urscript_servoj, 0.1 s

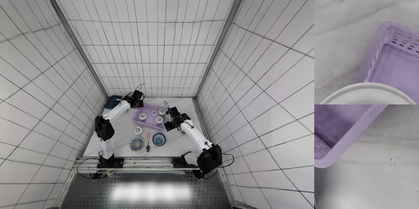R joints 23 74 64 -61 0 -2, 253 -196 163, 30 13 -95, 42 -91 1, 90. L joints -28 115 109 -54 -19 -30, 468 115 193, 58 6 -82, 11 -99 0, 72. Camera -127 -78 901, 64 0 -77, 0 -100 0
servoj([0.4013, 1.2830, 1.1223, -1.0719, -0.0029, -0.0353]) # right
rq_move(6) # right
servoj([-0.4964, 2.0070, 1.9076, -0.9353, -0.3396, -0.5149]) # left
rq_move(55) # left

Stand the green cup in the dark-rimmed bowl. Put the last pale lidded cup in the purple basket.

servoj([0.1318, 1.0754, 0.9916, -1.0972, 0.0401, 0.0421]) # right
rq_move(5) # right
servoj([-0.5316, 2.2683, 2.1873, -0.9521, -0.2914, -0.4267]) # left
rq_move(69) # left
